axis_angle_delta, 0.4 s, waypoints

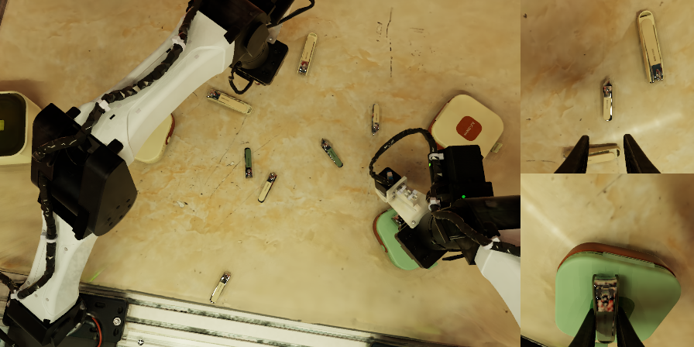R 219 -252 43, -3 0 -100, 75 -67 -2, 17. L 466 55 73, 23 -9 -97, -36 -93 0, 31. Camera 150 0 767, 18 3 -98, 16 -99 0

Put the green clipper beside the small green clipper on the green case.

right position: 0.3 -0.2 0.1; rotation: -0.05 -0.98 0.17 1.4; gripper: 0.0
left position: 0.2 -0.2 -0.9; rotation: 0.70 -0.15 0.70 0.5; gripper: 3.2
